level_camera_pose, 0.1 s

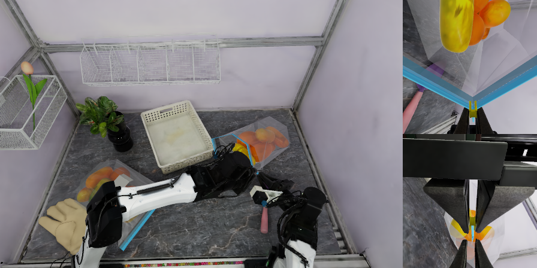R 200 691 378, -54 12 83, 39 -85 37, 13. L 170 680 389, 68 55 49, 40 -84 37, 7. Camera 875, 0 77 63, 100 1 0
R550673344446512583539415537013 L543670347568555549540416537007

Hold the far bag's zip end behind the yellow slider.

R550672345446512584539415537013 L543670347568555548540417538000
